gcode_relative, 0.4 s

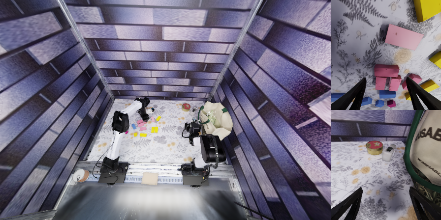R 369 -327 79, 89 -17 -43, -16 -98 7, 94. L 436 142 48, -1 1 -100, -83 -56 0, 84. Camera -126 -69 894, 63 0 -78, 2 -100 2

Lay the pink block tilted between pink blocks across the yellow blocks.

T2 G91 G1 X-0.8 Y1.5 Z-14.4 A0.2 B-0.1 C-4.0 S84.1
